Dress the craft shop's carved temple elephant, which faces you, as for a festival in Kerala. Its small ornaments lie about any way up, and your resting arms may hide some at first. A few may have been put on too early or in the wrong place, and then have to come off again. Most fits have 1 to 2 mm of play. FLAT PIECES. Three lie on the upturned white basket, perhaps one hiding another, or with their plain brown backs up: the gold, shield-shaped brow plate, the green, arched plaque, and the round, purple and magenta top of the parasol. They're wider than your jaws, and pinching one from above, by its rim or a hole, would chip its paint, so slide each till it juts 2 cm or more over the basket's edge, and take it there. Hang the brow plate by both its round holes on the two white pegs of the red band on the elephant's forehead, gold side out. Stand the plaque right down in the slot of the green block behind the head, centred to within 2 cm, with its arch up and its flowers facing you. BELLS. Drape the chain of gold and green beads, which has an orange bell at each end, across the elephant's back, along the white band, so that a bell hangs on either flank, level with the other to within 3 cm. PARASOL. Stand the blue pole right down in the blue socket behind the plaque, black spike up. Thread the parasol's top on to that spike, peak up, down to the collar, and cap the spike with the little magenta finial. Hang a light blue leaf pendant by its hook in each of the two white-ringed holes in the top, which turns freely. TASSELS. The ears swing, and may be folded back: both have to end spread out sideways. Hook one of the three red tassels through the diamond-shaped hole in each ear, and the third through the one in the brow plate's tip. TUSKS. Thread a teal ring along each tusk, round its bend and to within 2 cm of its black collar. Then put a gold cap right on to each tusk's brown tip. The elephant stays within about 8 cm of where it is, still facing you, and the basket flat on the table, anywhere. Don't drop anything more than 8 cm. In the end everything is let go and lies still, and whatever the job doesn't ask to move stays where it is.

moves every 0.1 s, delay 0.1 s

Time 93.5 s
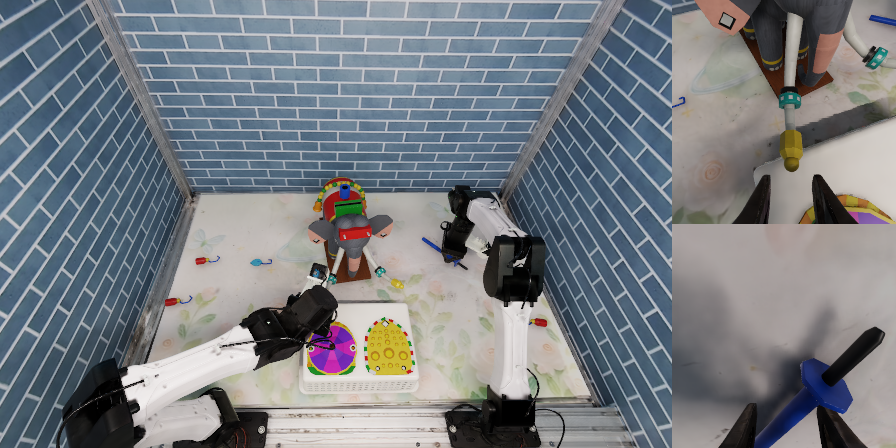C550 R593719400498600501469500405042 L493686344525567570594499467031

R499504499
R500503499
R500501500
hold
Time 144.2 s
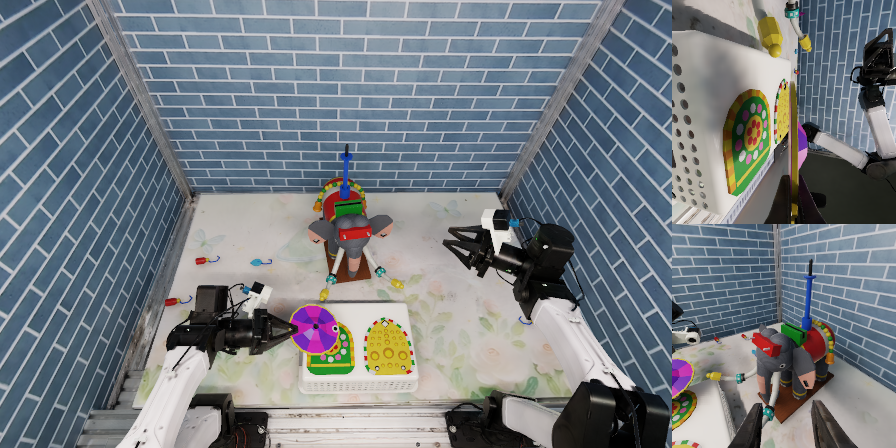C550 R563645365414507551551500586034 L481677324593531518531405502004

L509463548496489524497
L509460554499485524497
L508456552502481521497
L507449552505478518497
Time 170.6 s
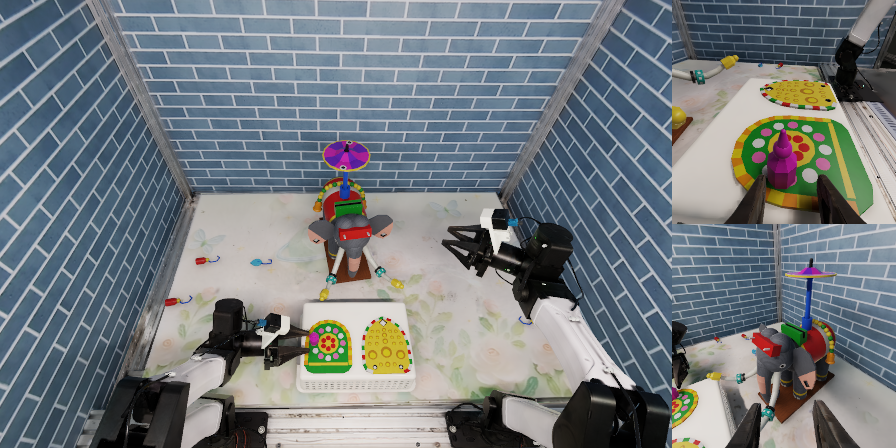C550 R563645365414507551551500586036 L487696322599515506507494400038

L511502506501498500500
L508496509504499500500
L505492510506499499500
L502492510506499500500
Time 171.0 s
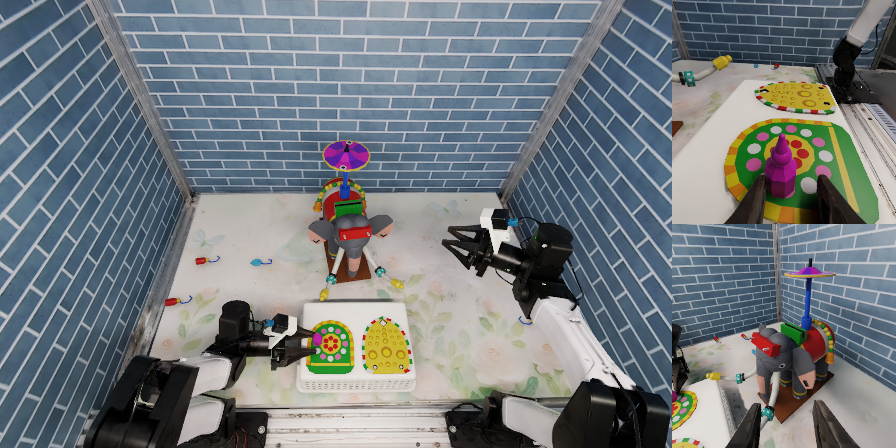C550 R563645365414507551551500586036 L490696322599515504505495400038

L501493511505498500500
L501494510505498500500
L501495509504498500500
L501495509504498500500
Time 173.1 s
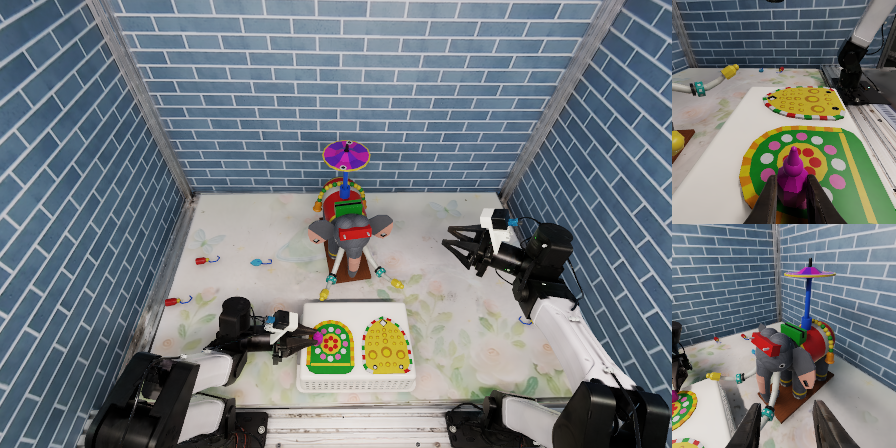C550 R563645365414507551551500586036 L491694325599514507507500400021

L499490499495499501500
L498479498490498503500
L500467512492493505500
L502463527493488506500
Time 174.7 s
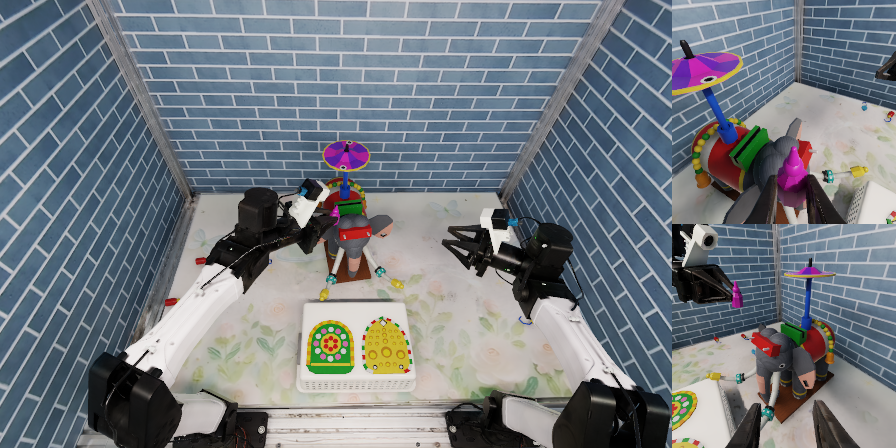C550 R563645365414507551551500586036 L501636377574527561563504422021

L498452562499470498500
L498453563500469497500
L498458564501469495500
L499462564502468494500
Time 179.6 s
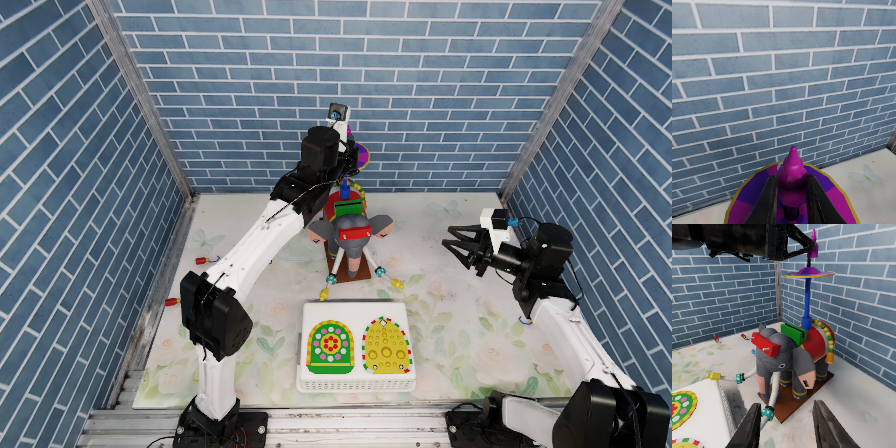C550 R563645365414507551551500586036 L508618415533513594594499467021

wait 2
L500499500
L500498500
L500497499
L500496497
L499497496
L499497495
L499497496
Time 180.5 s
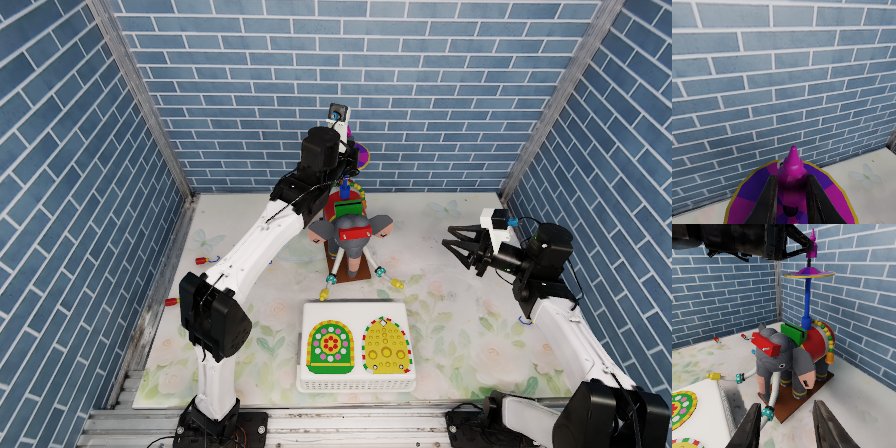C550 R563645365414507551551500586036 L508618414533513593594499467021

L499497498
L499498499
hold
hold
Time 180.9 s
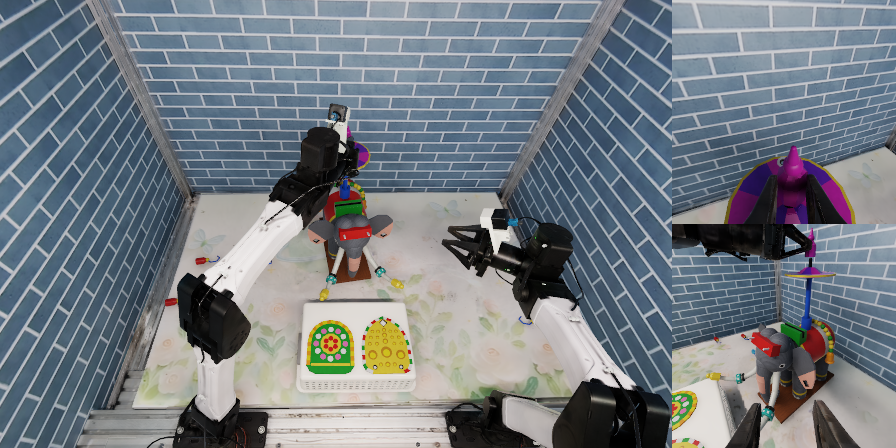C550 R563645365414507551551500586036 L508618414533514593594499467021

L499498500
L499497500
L499498500
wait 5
L500502502
L500504504499500500500
L499505506
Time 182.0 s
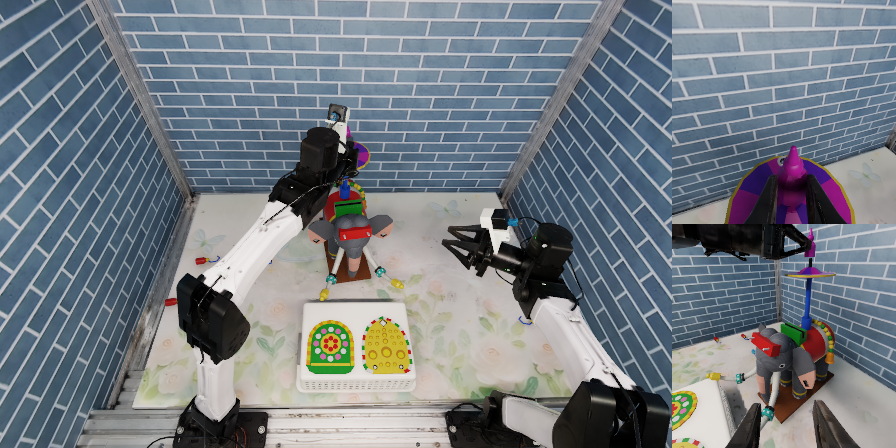C550 R563645365414507551551500586036 L508618413533514593594499467021

L500505507499499500500
L500507508
L500510510
L500510510
L499509510499498500500
L498509510
L498507509500498500500
L497504507
L497504507501498499500
L497502506
L496500504
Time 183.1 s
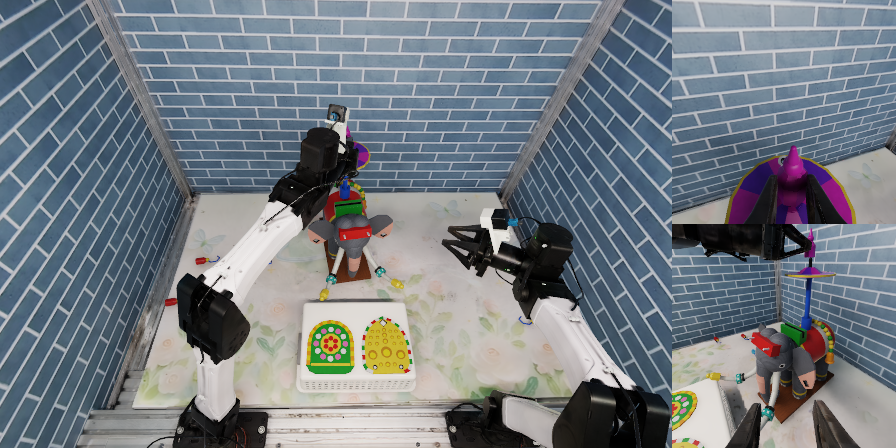C550 R563645365414507551551500586036 L508618414532513594595498468021

L496500504502499499500
L496501504
L497503504
L496502504
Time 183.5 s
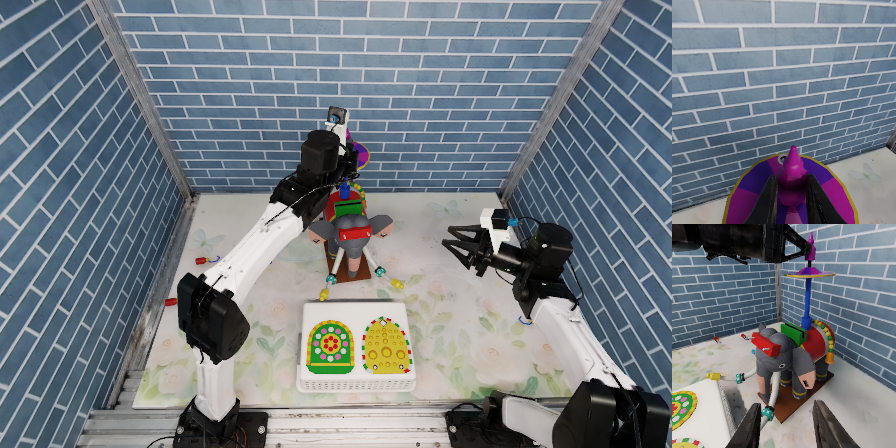C550 R563645365414507551551500586036 L508620414532514594595498468021

L496500503
L496500503
L496500503
L496501503502499499500
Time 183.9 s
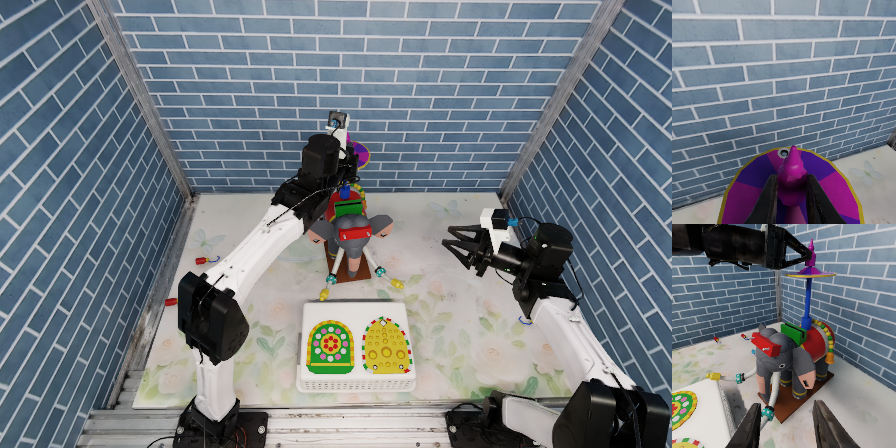C550 R563645365414507551551500586036 L508623414532514594595498468021

L495500502
L498501502501500500500
L501502501500501501500
L502502501
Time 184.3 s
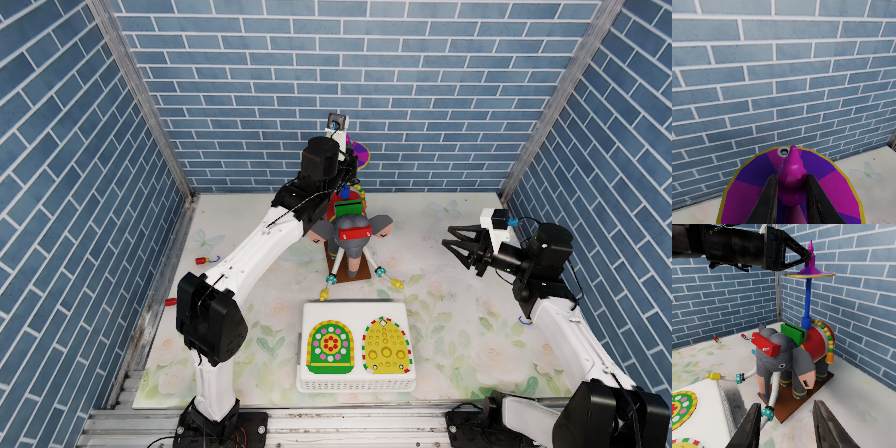C550 R563645365414507551551500586036 L508623414532513594595498468021

L502502501
L501502501
L502502501
L502502501
L501502501
L501502501
L501502501
L501502501
L501502501
L501502501
L501502501
L501502501
L501502501
L501502501
L501502501
L500502501
hold
L500502501
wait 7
L500501501500500500520
L500501501500500500520
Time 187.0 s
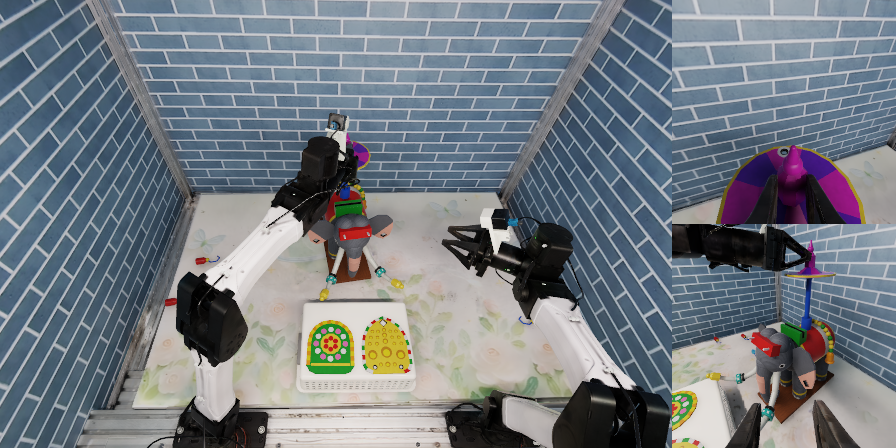C550 R563645365414507551551500586036 L508623414533513594594498467027

L500501500500500500513
hold
L500500488498500501500
L499499477496500503500
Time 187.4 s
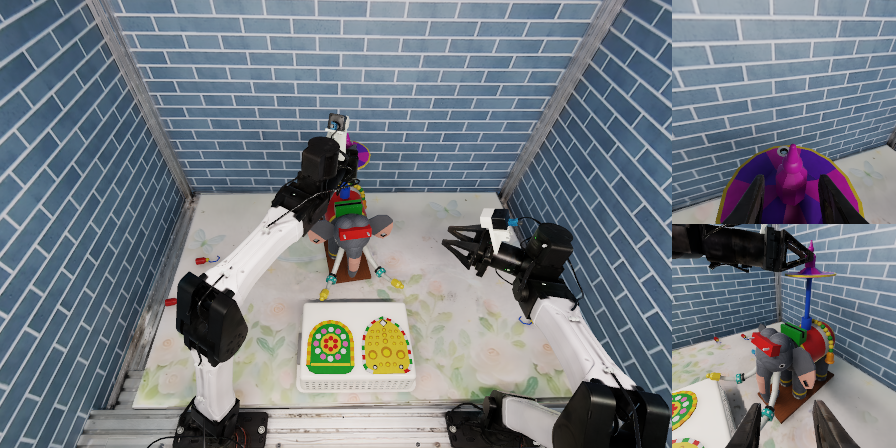C550 R563645365414507551551500586036 L508624414533513594594498467040

L492499463494502509500
L483493451493503515500
L467494456488506525500
L456501469483508533500
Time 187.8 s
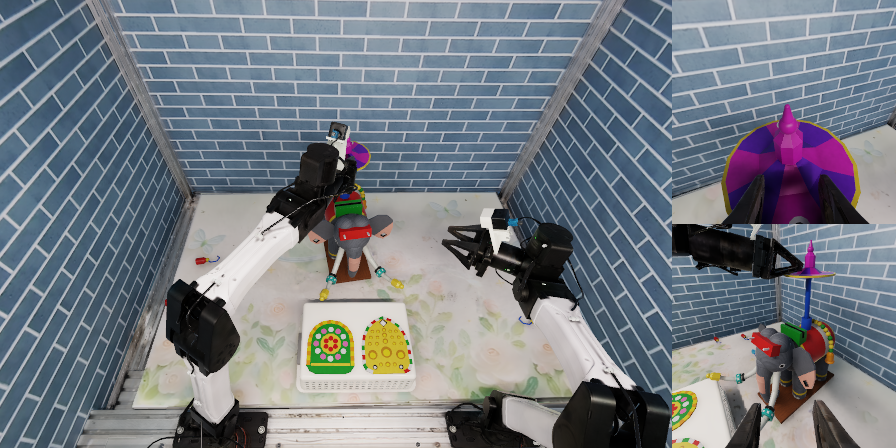C550 R563645365414507551551500586036 L505625405533524591593507464040

L448517478479511539500
L440533482476512542500
L445563483472513540500
L453584484469514537500
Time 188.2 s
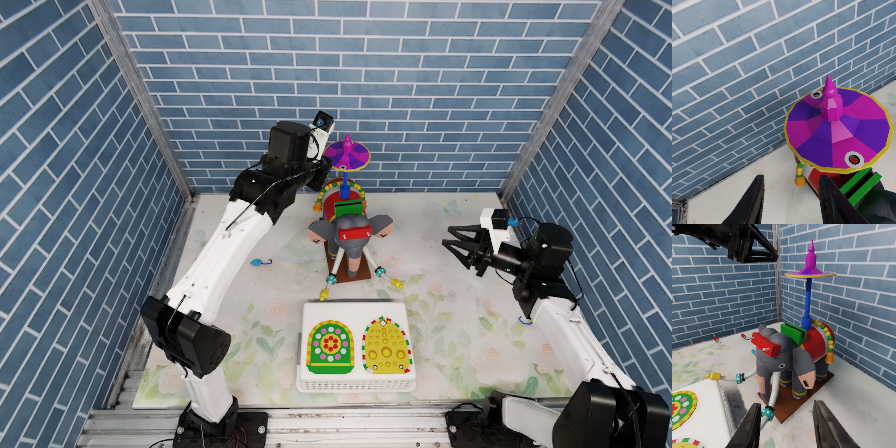C550 R563645365414507551551500586036 L487625402527546585584533456040

L459590483470515531500
L461585483472515526500
L462579483475515521500
L464574485476514517500
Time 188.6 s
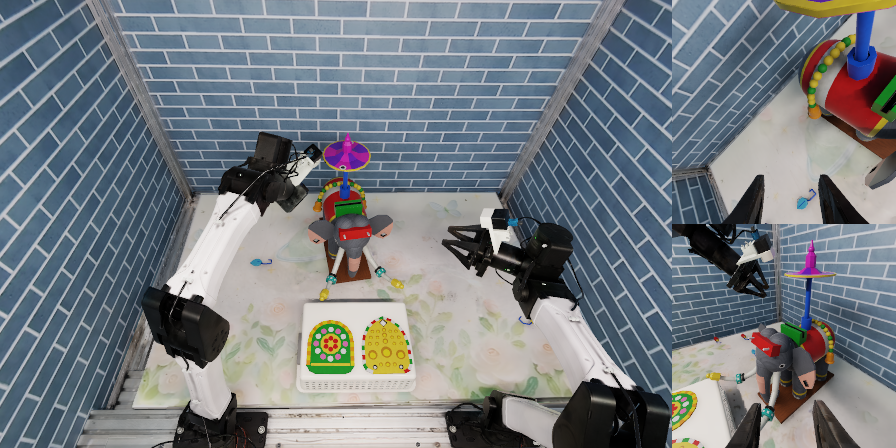C550 R563645365414507551551500586036 L473651400518573565567539437040

L465575484477514514500
L467575484477514511500
L467576482476515509500
L468574483476515507500
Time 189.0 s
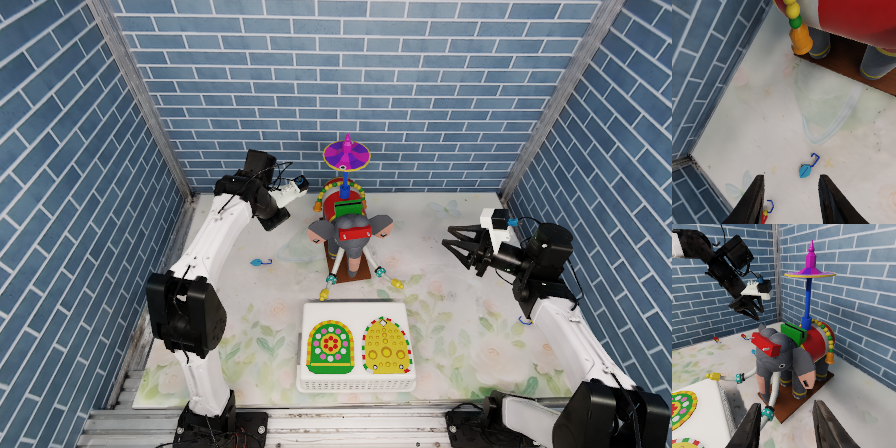C550 R563645365414507551551500586036 L460674398513588546555532423040

L468573481475515504500
L468573479474515502500
L470562481477513500500
L472550483480511498500
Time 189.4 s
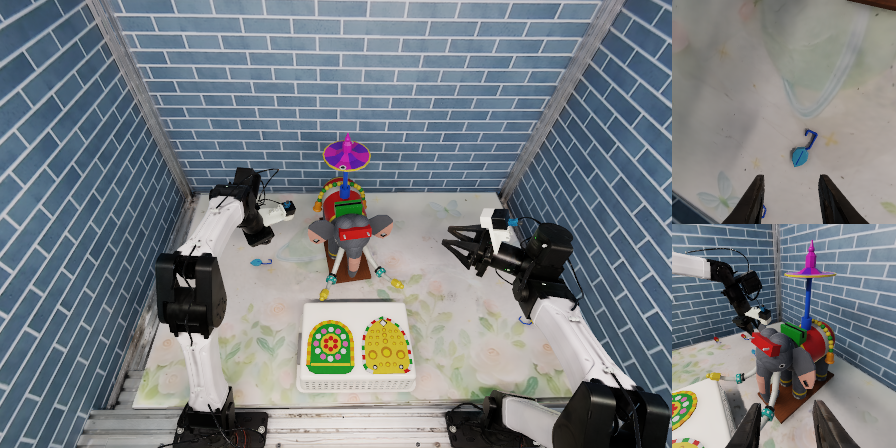C550 R563645365414507551551500586036 L448697396513596524544516412040

L479536485484508497500
L484525487486506497500
L490514490490504497500
L494509491492502498500
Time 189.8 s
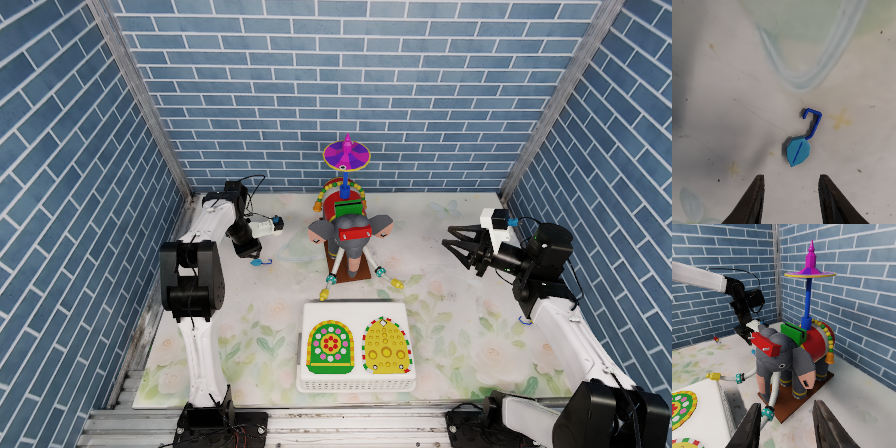C550 R563645365414507551551500586036 L440709395514598512539505408040

L498503490493501498500
L501499491494501498500
L502498490494500498500
L502498489494500498500
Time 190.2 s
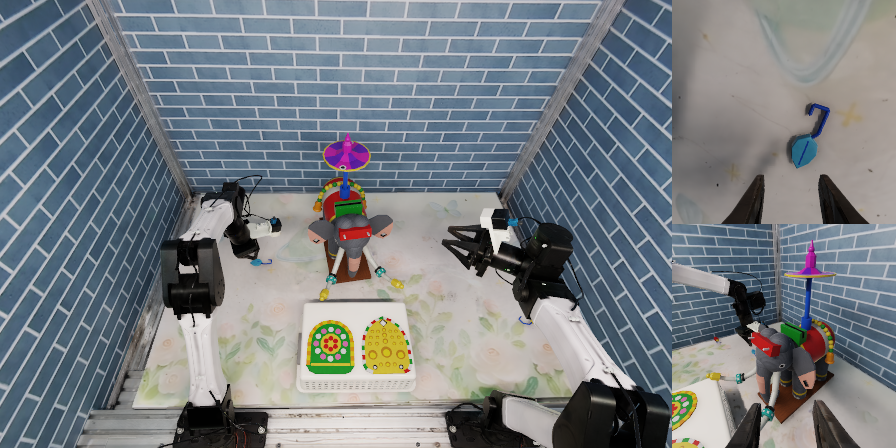C550 R563645365414507551551500586036 L439710396514598511538504408040

L502499488494500498500
L502498489494500498500
L502499490495500498500
L501499492496500498500
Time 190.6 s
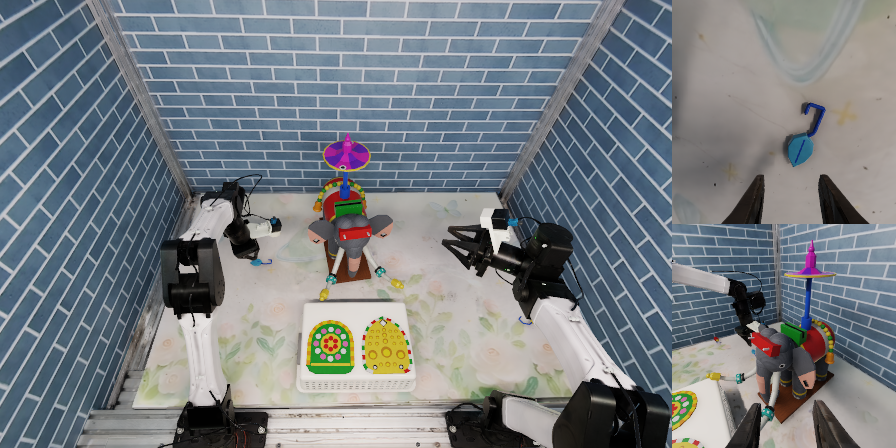C550 R563645365414507551551500586036 L439709395515598508538502408040

L501500494497500499500
L501500496
hold
hold
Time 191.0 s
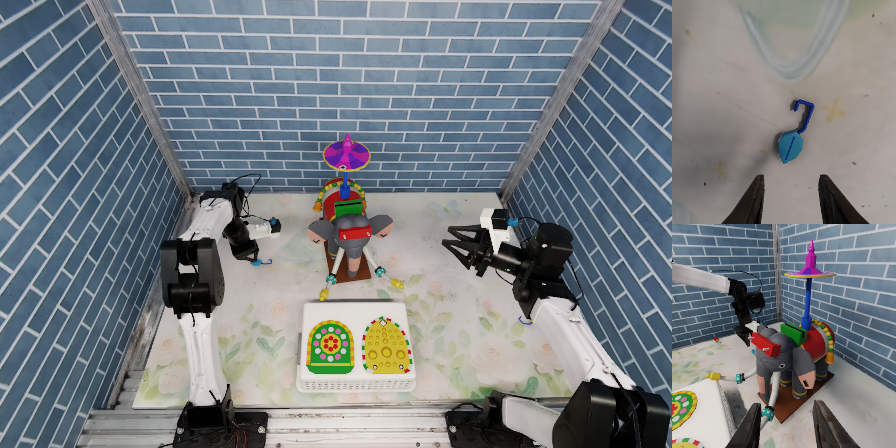C550 R563645365414507551551500586036 L439709393516599505539498408040

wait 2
L507514503501501500500
L514527505502502500500
L514534502501501500500
L512536500500499500500
L508527500500499500500
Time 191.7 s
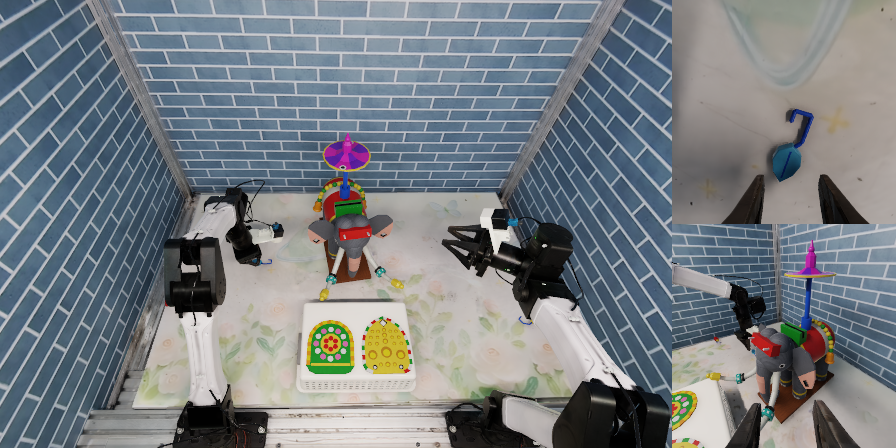C550 R563645365414507551551500586036 L442717392517599503537497407040

L505518501500498500500
L499507504
L494501504501498500500
L495499504
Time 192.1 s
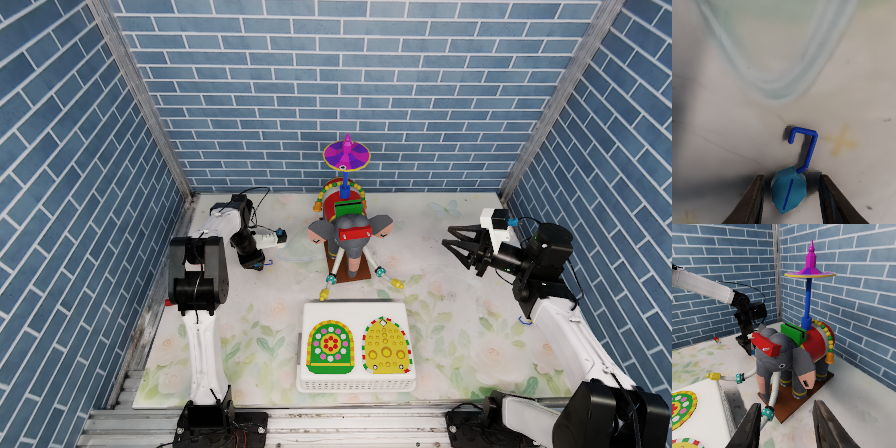C550 R563645365414507551551500586036 L443720392517599504537497407040

L496498504
L497499504
L498499503
L499499503
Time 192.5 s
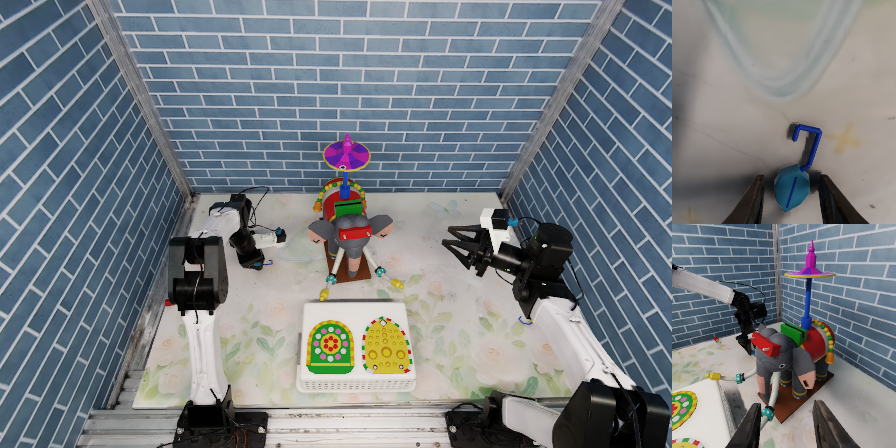C550 R563645365414507551551500586036 L442720393517599504537498407040

L498499503
L498500503
L499500503
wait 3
L500501500500500500478
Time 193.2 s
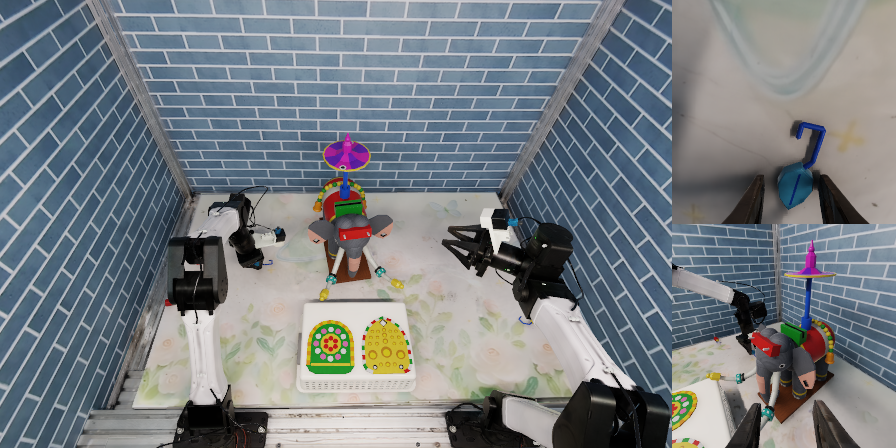C550 R563645365414507551551500586036 L442720393517599505538498407040

L500500500500500500478
L500500500500500500488
L500500500500500500495
L500500500500500500495
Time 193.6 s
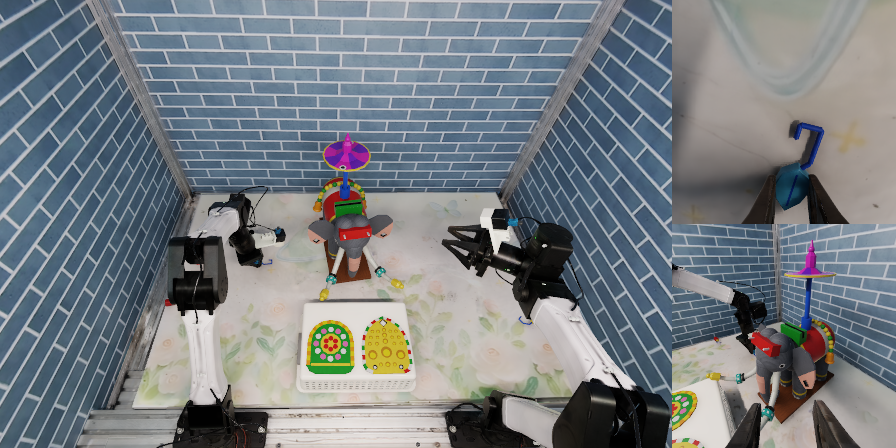C550 R563645365414507551551500586036 L442720393517599505538498407023

L500500500500500500495
L500500500500500500505
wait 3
L502479502502498498500
L503459505503496497500
L509442512513485487500
L515433515521475478500
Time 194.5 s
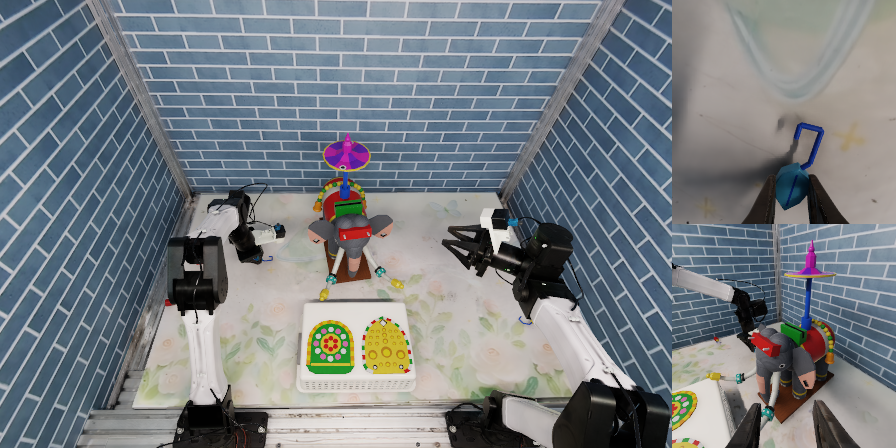C550 R563645365414507551551500586036 L443715396519598509541500409023

L525420510528470467500
L534408513533468460500
L550400512535475454500
L562397511536483451500
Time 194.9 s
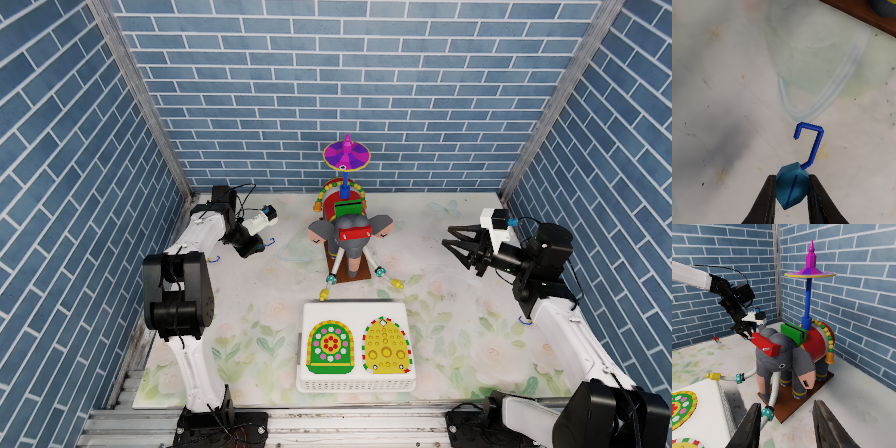C550 R563645365414507551551500586036 L450694395541582540568502427023

L565398506533492450500
L565399501532499449500
L562400496529508451500
L559401490527514453500
